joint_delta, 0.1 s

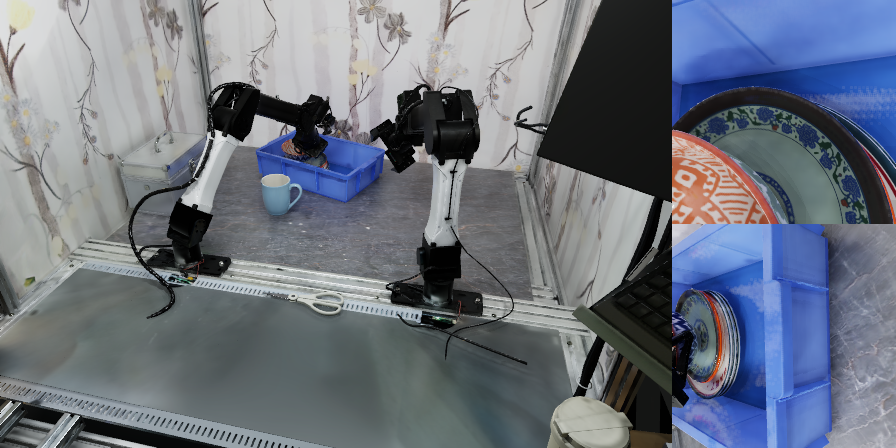R joints 18 93 67 -15 -15 57, 418 -116 167, 59 48 -65, -26 -65 -71, 94. L joints -22 129 103 -25 -18 9, 561 138 84, 67 8 -73, -30 -88 -37, 8. Camera -883 -285 732, 83 20 -52, 23 -97 0

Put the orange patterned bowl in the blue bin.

R500500500500500500501 L500509489532524505492
